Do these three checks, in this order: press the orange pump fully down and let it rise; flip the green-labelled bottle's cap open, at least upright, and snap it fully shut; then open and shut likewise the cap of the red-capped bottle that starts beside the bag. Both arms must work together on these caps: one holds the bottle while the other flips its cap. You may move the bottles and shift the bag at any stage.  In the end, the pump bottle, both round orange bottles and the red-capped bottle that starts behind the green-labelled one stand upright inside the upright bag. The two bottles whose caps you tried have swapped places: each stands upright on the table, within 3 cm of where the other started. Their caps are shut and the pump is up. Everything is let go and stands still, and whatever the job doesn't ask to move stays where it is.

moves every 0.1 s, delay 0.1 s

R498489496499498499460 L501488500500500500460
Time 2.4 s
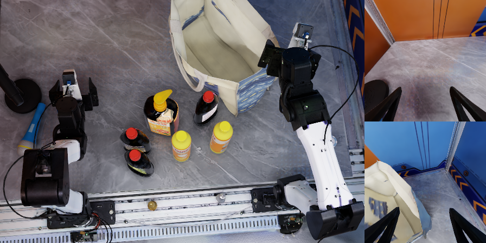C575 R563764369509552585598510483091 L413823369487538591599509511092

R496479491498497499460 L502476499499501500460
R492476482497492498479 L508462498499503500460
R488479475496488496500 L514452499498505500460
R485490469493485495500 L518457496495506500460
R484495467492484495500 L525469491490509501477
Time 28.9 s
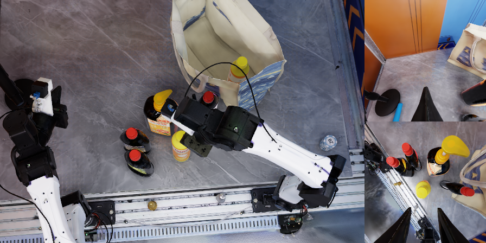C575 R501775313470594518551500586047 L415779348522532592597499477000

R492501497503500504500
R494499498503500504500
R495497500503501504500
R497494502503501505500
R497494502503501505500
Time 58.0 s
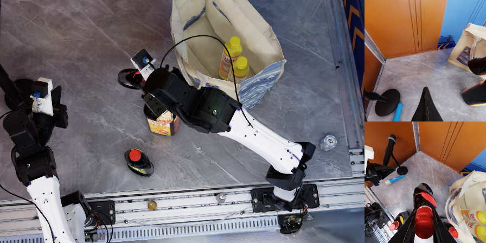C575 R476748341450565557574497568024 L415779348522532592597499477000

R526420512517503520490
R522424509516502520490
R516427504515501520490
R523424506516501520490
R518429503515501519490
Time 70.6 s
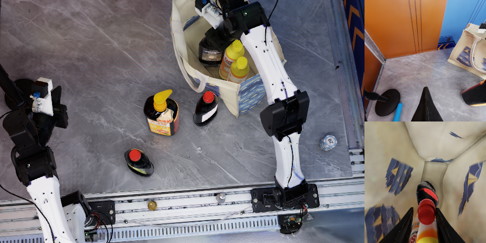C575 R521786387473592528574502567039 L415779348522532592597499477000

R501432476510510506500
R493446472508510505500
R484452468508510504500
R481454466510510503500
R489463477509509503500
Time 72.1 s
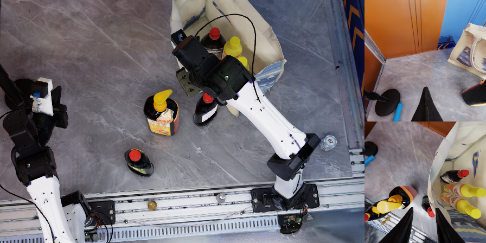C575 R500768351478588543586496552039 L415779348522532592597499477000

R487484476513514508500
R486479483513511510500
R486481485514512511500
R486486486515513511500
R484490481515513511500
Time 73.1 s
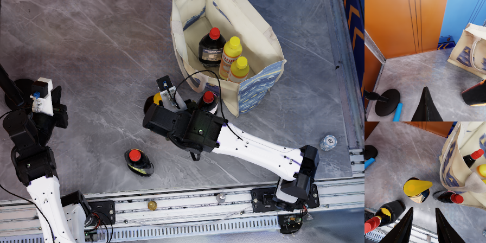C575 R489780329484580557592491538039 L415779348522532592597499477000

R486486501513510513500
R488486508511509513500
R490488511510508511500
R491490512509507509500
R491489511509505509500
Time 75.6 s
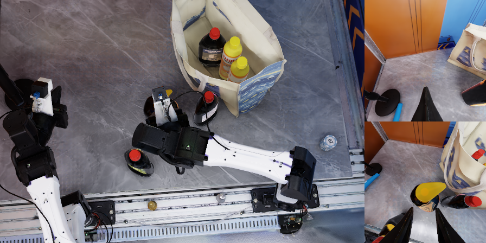C575 R483782331482570570596498527047 L415779348522532592597499477000

R496517516500500500509
R497520516
R496519513
R496517509498498498500
R496516508498497499500
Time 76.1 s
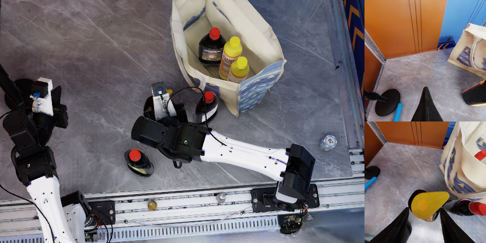C575 R481785336482568571597499525055 L415779348522532592597499477000

R497516507498497498500
R498516506498498498500
R498514504498498498500
R498514504498498498500
R499515504497498498500
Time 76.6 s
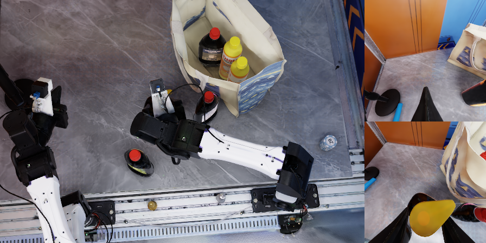C575 R480787339482568571597499526055 L415779348522532592597499477000

R499514503497498498500
R500513502497498498500
R500512500497498498500
R501512500498498498500
R501512500498498498500
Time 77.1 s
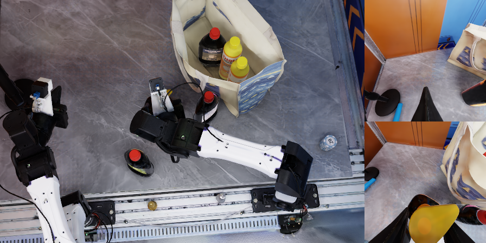C575 R480788340481568571597500526055 L415779348522532592597499477000

R501511500498498498500
R501507500498498498500
R500503500
R500503499
R500502499
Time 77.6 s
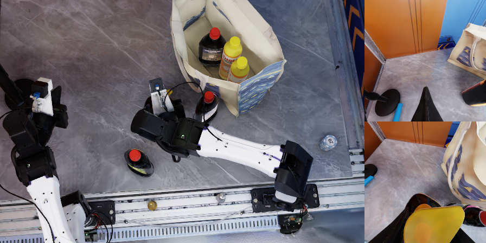C575 R480790340481569570596498527055 L415779348522532592597499477000

hold
hold
hold
R500500500500501500460
R500500500500501500460
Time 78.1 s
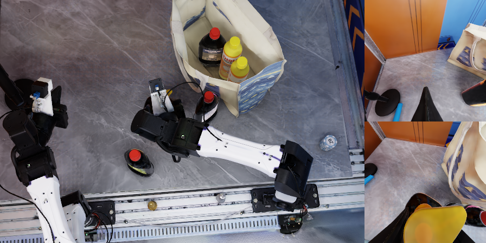C575 R480790339481570569596498528036 L415779348522532592597499477000

R500500500500501500464
R501500500500500500467
R501500500500500499467
R501501500500500499467
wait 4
R497486506505500504490
R494471512510501507490
R492451512512500508490
R491431512514501510490
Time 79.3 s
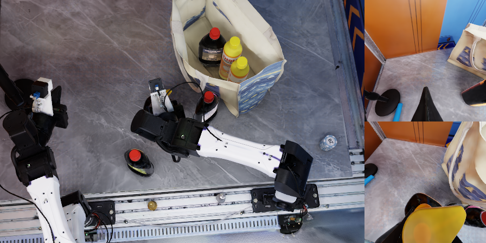C575 R480790340481570569596498528034 L415779348522532592597499477000

R490409509518501512490
R492411509518502514490
R494417510518503517490
R496429511517505517490
R496414509521505518490
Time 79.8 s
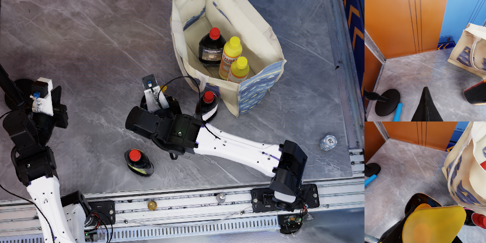C575 R478783339481570569595494532034 L415779348522532592597499477000

R496414510521505518490
R495415511521505519490
R497423513519506520490
R497408514524506521490
R497410513523506521490
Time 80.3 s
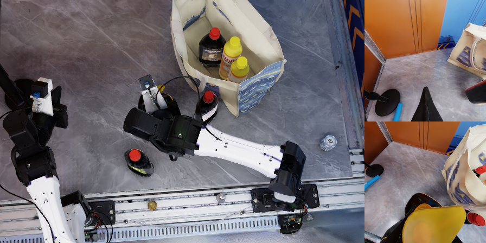C575 R477779338480568571594492534034 L415779348522532592597499477000

R497412513523507522490
R499419513520508522490
R501427513518508521490
R501428513518507521490
R501429513518507521490
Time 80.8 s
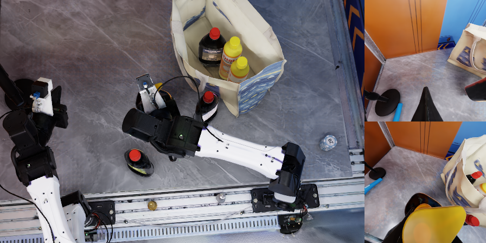C575 R476774339479564574594491534034 L415779348522532592597499477000

R498409512523507523490
R499415511521506522490
R500426509518506520490
R502425511519505519490
R502419512522504518490
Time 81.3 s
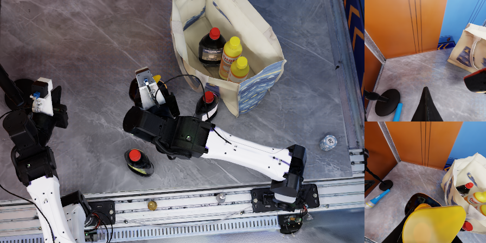C575 R474758340473551582594496533034 L415779348522532592597499477000

R501428511520504517490
R502413513522504521490
R504423511518504521490
R506411513520503522490
R507424511517504521490
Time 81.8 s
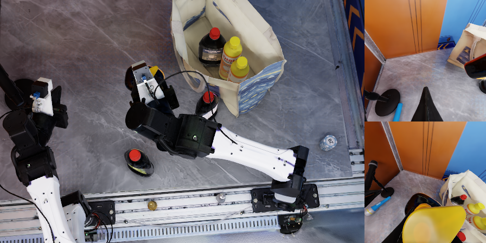C575 R472744342469539587593493536034 L415779348522532592597499477000

R510416514518503522490
R511428513515504521490
R514417517517503523490
R512428514514503522490
R514422515515501523490
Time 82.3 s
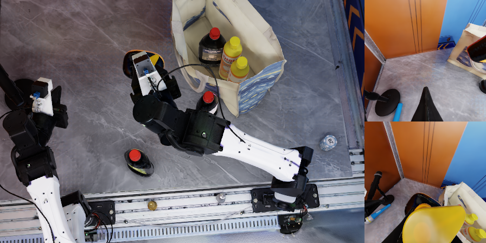C575 R474731346467529590593491537034 L415779348522532592597499477000

R515418517516499523490
R511428513514499522490
R514426515514497523490
R515426517514495522490
R519428521513493521490
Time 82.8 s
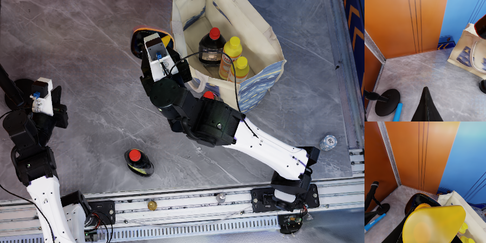C575 R481719352467521592593492535034 L415779348522532592597499477000

R524429523513493520490
R517441516512493517490
R515453516510492514490
R515459516509490512490
R509460510509489513490
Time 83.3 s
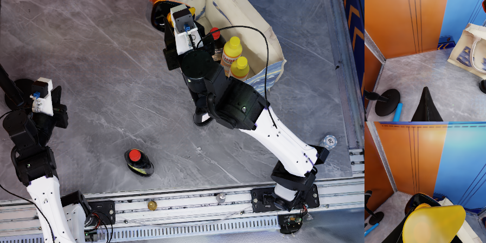C575 R493711362468518593594493533034 L415779348522532592597499477000

R514457512510489514490
R519454514511490515490
R515450509512490517490
R519451511512491516490
R520452511512490515490
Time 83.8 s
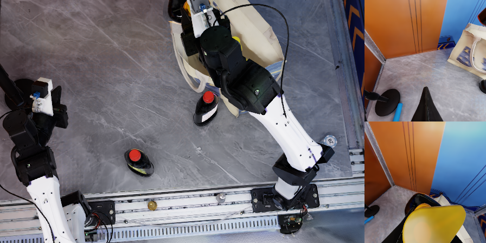C575 R503716372469528591593491535034 L415779348522532592597499477000

R513450506514489516490
R512451507514490516490
R508452505515490516490
R505454505514489515490
R501454503515490515490
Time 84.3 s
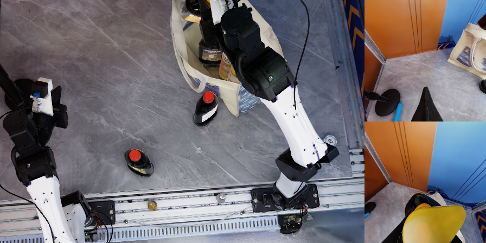C575 R512720378468535588593493537034 L415779348522532592597499477000

R498454503516491515490
R495454503516491515490
R493453502517491515490
R494449502518491515490
R494449503518492515490
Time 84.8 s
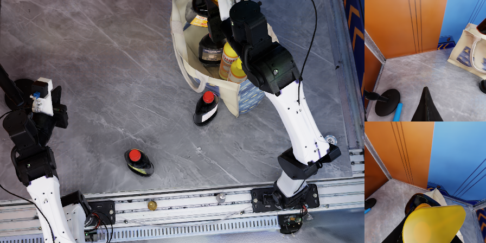C575 R515724381467540586592495538034 L415779348522532592597499477000

R494448503519492515490
R494449504518492514490
R493450503518492514490
R491447502519493515490
R489446501520493515490
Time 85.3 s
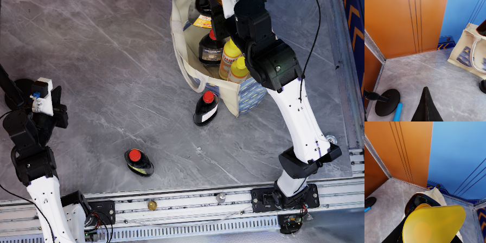C575 R517726382466541585592496539034 L415779348522532592597499477000

R488446500520493515490
R488446500520493515490
R489443500520493515490
R489440500521493515490
R491440501521494515490
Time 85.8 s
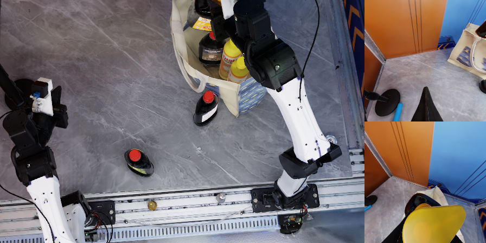C575 R516727381463542583591497542034 L415779348522532592597499477000

R493442503521496514490
R494448506520498513490
R494456510518500511490
R493466512515500509490
R493474512512500507490
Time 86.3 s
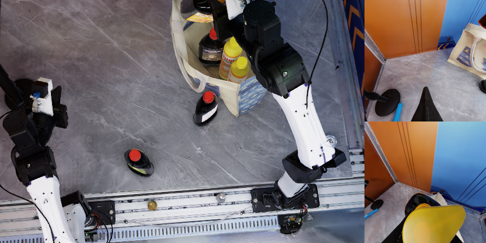C575 R515717380458530585590499545034 L415779348522532592597499477000

R495480511509500505490
R496482509508501504490
R495483509508501504490
R495483508508500504490
R495483508508500505490
R498495516505500503490
R501506525503499502490
R500518531500499500490
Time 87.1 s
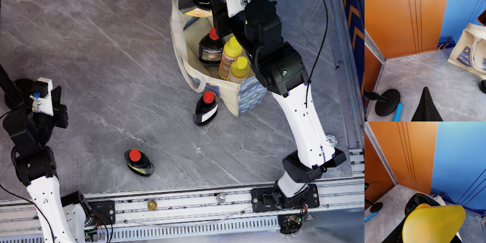C575 R516718382458530586590500544034 L415779348522532592597499477000

R498526533499499499490
R493527530499498499490
R488526526499496499490
R485523524500496500490
R485518522502496501490
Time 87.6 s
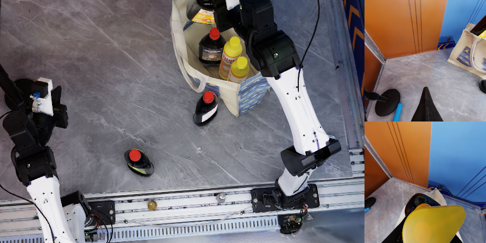C575 R517736392462543581590500543034 L415779348522532592597499477000

R486519522501497501490
R486522523500497500490
R487523523500497500490
R487528522498498499490
R488532521497498498490
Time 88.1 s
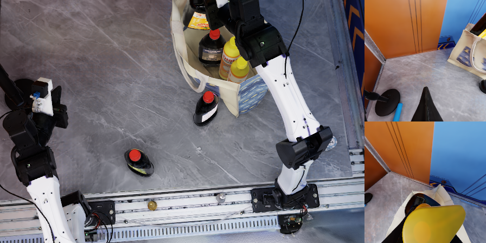C575 R513749398462551577590500544034 L415779348522532592597499477000

R489532519496499498490
R490533518496499498490
R491535517495499497490
R492535517494500497490
R493538517494500497490
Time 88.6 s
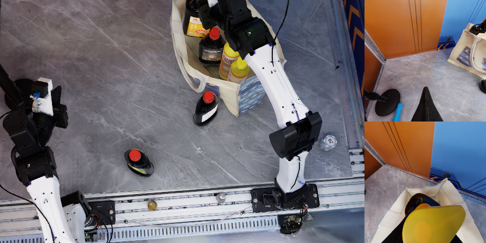C575 R510765404465560572590500544034 L415779348522532592597499477000

R495539516494500497490
R497534515495501497490
R499531512496501498490
R500528510498501498490
R501526508498501499490
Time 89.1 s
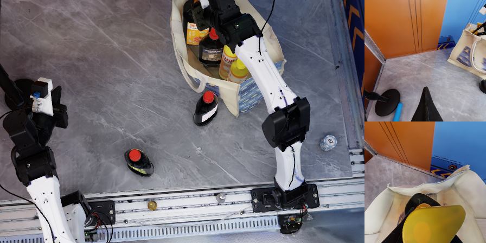C575 R509780409468568566590500544034 L415779348522532592597499477000

R502524506
R501522505498501499490
R501518504
R501517502
R500516501
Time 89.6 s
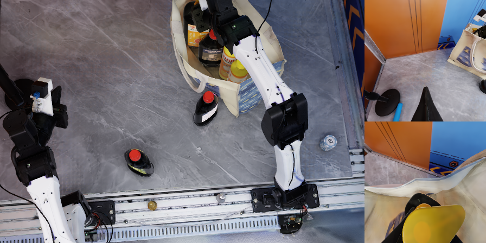C575 R509786411469568567591499542034 L415779348522532592597499477000

R500517499
R500516498
R500516498
R500515497497499499490
R501515495496499499490
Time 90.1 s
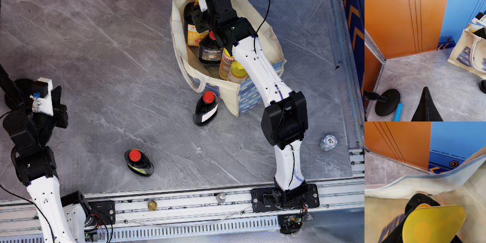C575 R509789412470567568591499542034 L415779348522532592597499477000

R501515494495499499490
R501515494495499499490
R501515494495499499490
R501515494495499499490
R501515494495499499490
R501514494495499499490
R501514494495499498490
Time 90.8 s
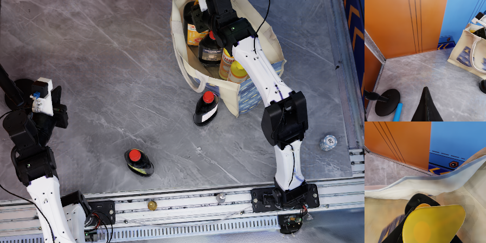C575 R509789412469566568591499542034 L415779348522532592597499477000

R501514494495499498490
R501514494495499498490
R501514494495499498490
R501513495495499498490
R501513495495500498490
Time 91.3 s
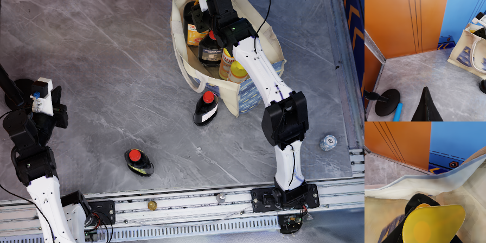C575 R509789412469566568590499543034 L415779348522532592597499477000

R501513495495500498490
R501513495496500498490
R501513495496500498490
R501512495496500498490
R501512496496500498490
R502512496496500498490
R502512496496500498490
R502512496496500498490
R502511496496500498520
R502511496496500498520
R502511496496500498518
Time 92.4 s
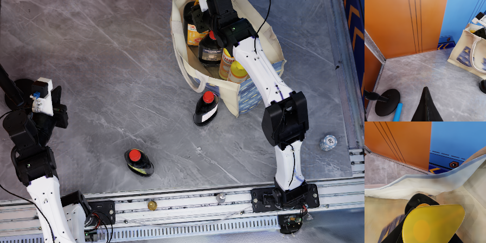C575 R509790412468567567590499543052 L415779348522532592597499477000

R502505499
R502504499
R502504499
R502504499
R502504500
R503494498502500501500
R503484496506500503500
R508467481510498505500
R512450467513495507500
R512437454513493507500
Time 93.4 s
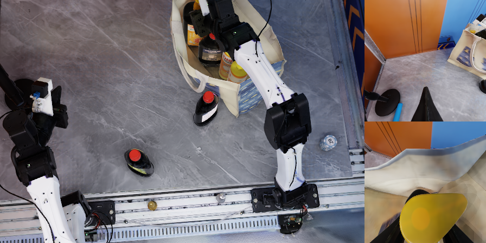C575 R511792405468568566590500544053 L415779348522532592597499477000

R505434473515494508500
R502428471516493509500
R496436463514492508500
R491441450512490507500
R486442450513490507500
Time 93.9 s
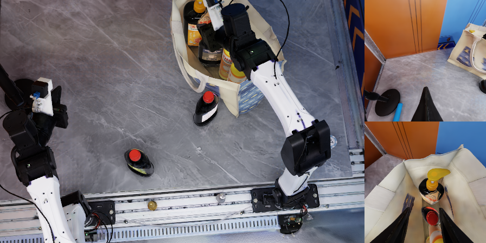C575 R514776390459561568586502550053 L415779348522532592597499477000

R480446453513490507500
R480455458511491506500
R487467473509494505500
R488471473508495505500
R487471469509495506500
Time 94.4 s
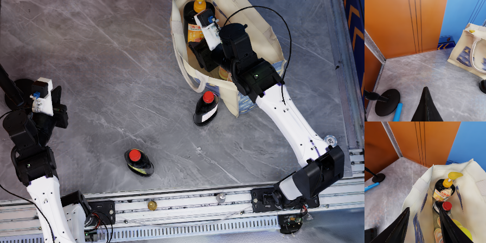C575 R507767375450556565580502560053 L415779348522532592597499477000

R483468461510494506500
R488466471510496507500
R491468473511497508500
R491474471510498508500
R488478464510497508500
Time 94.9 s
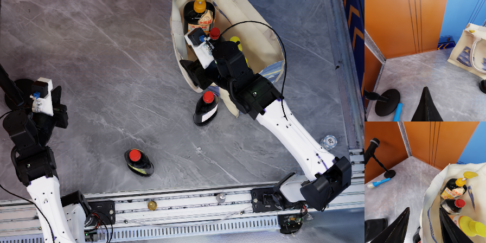C575 R501766361444556561574501567053 L415779348522532592597499477000

R488471474511497509500
R490471476512498510500
R491475476512498511500
R489481468511496511500
R490476477510497511500
